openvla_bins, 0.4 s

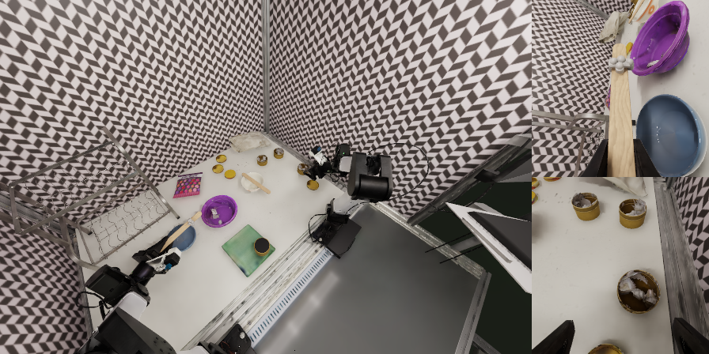R 233 -47 921, -57 -3 82, 69 -55 46, 91. L -351 232 630, 22 -57 79, 43 78 45, 19. Camera 765, 0 -64 -77

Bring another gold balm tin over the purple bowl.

119 141 129 131 149 152 247 128 128 128 128 128 128 0
